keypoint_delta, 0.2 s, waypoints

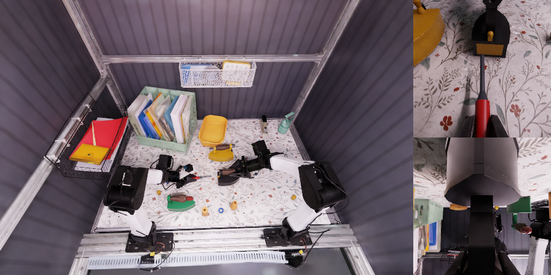R 125 783 410, -86 50 -3, 4 0 -100, 28. L -71 838 399, 85 50 15, 16 3 -99, 15. Camera 883, 0 78 63, 100 0 0

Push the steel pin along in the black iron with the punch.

R500500500501500492500500509 L499519499494507516498508487
